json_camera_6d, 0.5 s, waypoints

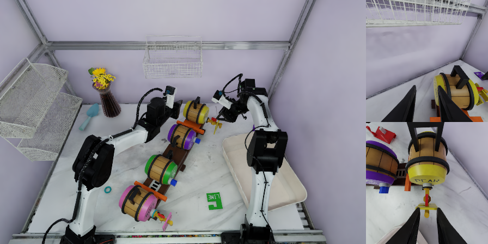R 178 -31 960, -56 27 78, 47 -68 57, 28. L -29 -101 948, 46 -55 70, 89 36 -30, 40. Camera 884, 0 -64 -77
{"right": {"position": [0.178, -0.031, 0.960], "rotation": [-0.683, -0.685, -0.253, 0.467, -0.676, 0.570], "gripper": 0.028}, "left": {"position": [-0.029, -0.101, 0.948], "rotation": [0.084, -0.753, -0.652, 0.886, 0.356, -0.298], "gripper": 0.040}}

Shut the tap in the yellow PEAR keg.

{"right": {"position": [0.155, -0.022, 0.984], "rotation": [-0.684, -0.682, -0.261, 0.462, -0.681, 0.569], "gripper": 0.028}, "left": {"position": [-0.029, -0.101, 0.948], "rotation": [0.084, -0.753, -0.652, 0.886, 0.356, -0.298], "gripper": 0.040}}
